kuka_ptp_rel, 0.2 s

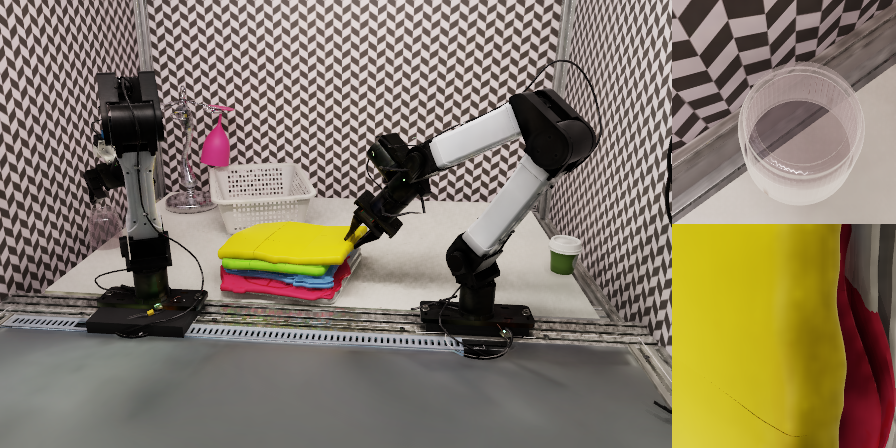R joints 50 58 29 -23 -14 69, 145 -71 102, 20 62 -76, -18 -74 -65, 16. L joints 26 66 42 -26 -19 -21, 255 491 145, 39 56 -73, 81 -59 -1, 88. Camera -955 -148 541, 93 10 -34, 10 -99 0

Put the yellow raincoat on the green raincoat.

R: PTP_REL {A1 0.51, A2 1.15, A3 -1.18, A4 2.81, A5 0.37, A6 0.38}
R: GRIP(28.9)
L: GRIP(89.2)
